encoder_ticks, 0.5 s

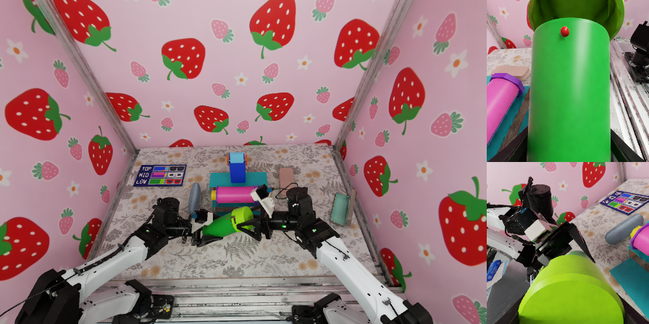R joints 29 68 48 -10 -52 6, 223 -35 263, 11 95 -28, 84 -24 -48, 75. L joints -25 67 32 6 51 29, 222 58 184, 17 -94 -31, -99 -15 -9, 66. Camera -77 -64 900, 64 6 -76, 7 -100 -2
2377,2817,2598,1938,1457,2120,75,1762,2813,2407,2120,2630,2381,66

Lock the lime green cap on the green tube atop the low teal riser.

2411,2839,2604,1949,1510,2145,33,1763,2814,2407,2122,2636,2383,24
